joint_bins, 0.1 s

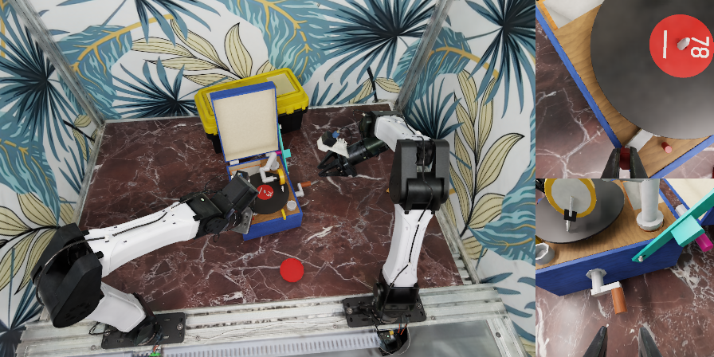R joints -5 122 93 -71 -54 -94, 382 -200 110, -4 81 -58, 99 -5 -14, 28. L joints -52 87 58 -34 -15 -29, 252 51 110, 45 -19 -87, -35 -94 2, 11. Camera -139 -7 882, 55 -3 -84, -8 -100 -1

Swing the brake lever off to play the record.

128 128 128 128 128 128 75 135 128 128 130 140 150 0
